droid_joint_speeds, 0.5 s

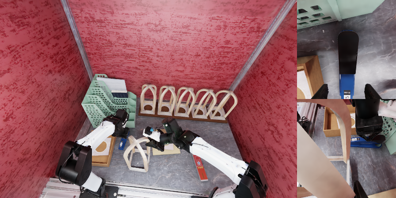R joints 46 89 70 -26 -32 -27, 229 60 199, 3 79 -61, 100 -5 -2, 21. L joints -12 89 62 -48 -1 -6, 318 241 85, 25 -3 -97, -11 -99 1, 48. Camera -78 53 872, 69 4 -72, 9 -100 3

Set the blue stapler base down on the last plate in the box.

[-0.45, 0.12, 0.23, -0.40, -0.30, -0.46, 1.00, 0.00, 0.00, 0.00, 0.00, 0.00, 0.00, 0.45]
